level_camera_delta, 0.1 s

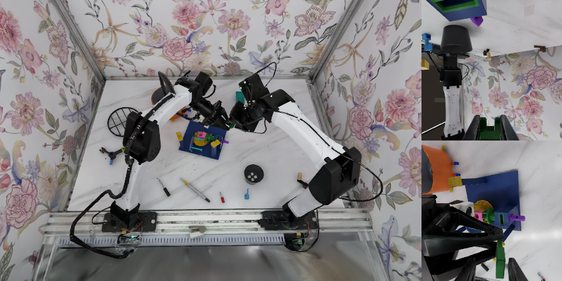R 86 690 474, -41 87 29, 79 49 -36, 32. L 68 727 486, 78 50 -37, 46 -7 89, 20. Camera 903, 0 87 50, 100 0 0

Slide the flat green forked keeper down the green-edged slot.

R504510498499501497501 L500500500500500500480
